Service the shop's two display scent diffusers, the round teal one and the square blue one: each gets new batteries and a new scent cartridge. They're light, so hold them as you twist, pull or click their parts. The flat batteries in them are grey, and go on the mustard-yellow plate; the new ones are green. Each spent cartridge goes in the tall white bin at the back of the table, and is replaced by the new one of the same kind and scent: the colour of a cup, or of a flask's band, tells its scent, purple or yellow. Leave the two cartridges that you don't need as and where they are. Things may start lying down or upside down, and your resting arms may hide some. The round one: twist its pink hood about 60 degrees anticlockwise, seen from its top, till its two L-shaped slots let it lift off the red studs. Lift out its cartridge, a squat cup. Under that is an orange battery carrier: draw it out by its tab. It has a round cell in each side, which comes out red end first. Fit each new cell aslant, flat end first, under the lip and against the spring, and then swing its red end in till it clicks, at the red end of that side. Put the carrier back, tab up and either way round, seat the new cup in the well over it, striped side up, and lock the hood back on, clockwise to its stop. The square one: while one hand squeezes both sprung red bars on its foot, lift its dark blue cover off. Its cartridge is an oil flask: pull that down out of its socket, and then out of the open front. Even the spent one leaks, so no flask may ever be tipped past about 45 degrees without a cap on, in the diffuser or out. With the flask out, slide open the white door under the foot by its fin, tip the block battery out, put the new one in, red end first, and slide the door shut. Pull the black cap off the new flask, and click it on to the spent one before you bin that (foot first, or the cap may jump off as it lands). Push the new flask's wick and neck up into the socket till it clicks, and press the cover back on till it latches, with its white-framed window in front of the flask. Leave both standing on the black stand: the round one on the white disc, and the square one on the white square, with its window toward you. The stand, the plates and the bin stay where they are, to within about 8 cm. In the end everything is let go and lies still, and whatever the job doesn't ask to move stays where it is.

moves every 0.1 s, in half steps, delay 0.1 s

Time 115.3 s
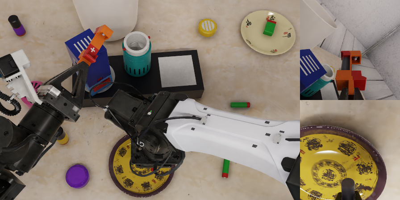C566 R503678296497600498600503501013 L471622325550495586554424464005

R505534504502502494500 L499492502
R504532506500502494500 L500490500
R505534504500502494500 L500492500
R507532504500502494500 L500494500
R508528502500502494500
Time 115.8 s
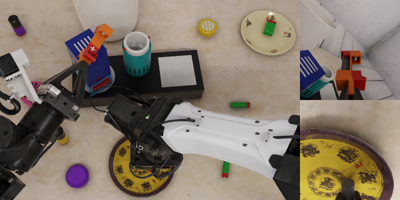C566 R503681296497600498600503501013 L471622325550494586553424464005

R508522502500502494500
R508518502500502494500
R508518502500502494500
R510518501501502492500
R510516501500502494500
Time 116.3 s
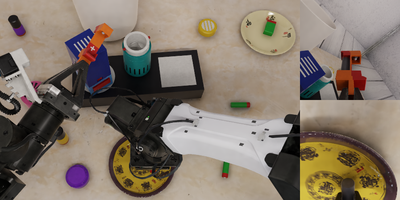C566 R503683296497600498600503501013 L471622325550494586553424464005

R506508500
R504506501
R504504501
R504504499
R504504499
R504504499
R504504501
R504504501
R504504501
R504504499
R504504501
R504504499499500497514
R504504501499500497514
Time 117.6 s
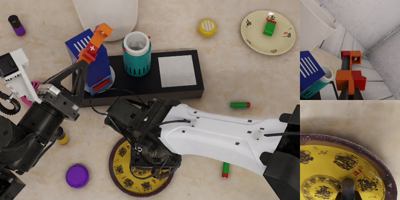C566 R503684296499600499600501501013 L471621325550494587553424464005

R503502499499500497509
R498494499
R499494497
R498494499
R499474497
R501454498
R498436499
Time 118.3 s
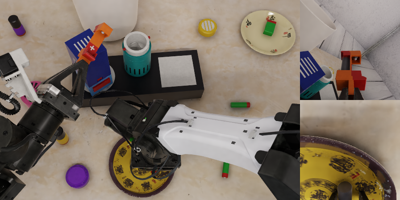C566 R505685296502600498600498501026 L471621325550494587553424464005

R490420505502500507500
R485428506505500510500
R485442506505500510500
R488458504503500509500
R485466506503500509500
